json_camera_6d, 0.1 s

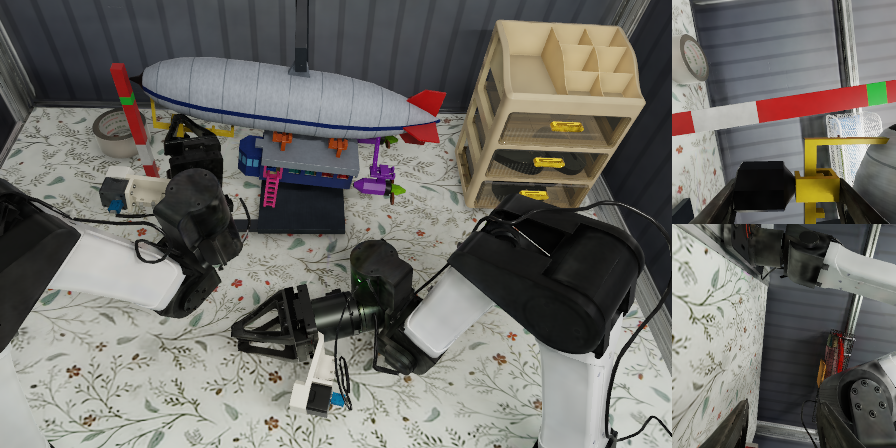R -114 143 637, -97 20 -13, 0 -53 -85, 45. L -214 -115 704, -39 -77 50, 20 -61 -77, 66. Camera 696, 5 -63 -78
{"right": {"position": [-0.114, 0.143, 0.637], "rotation": [0.237, 0.823, -0.516, 0.000, -0.531, -0.847], "gripper": 0.045}, "left": {"position": [-0.214, -0.115, 0.704], "rotation": [-0.898, 0.199, -0.391, 0.201, -0.606, -0.770], "gripper": 0.066}}

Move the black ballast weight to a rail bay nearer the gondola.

{"right": {"position": [-0.114, 0.143, 0.637], "rotation": [0.237, 0.823, -0.516, 0.000, -0.531, -0.848], "gripper": 0.045}, "left": {"position": [-0.208, -0.113, 0.707], "rotation": [-0.899, 0.197, -0.392, 0.203, -0.604, -0.771], "gripper": 0.056}}
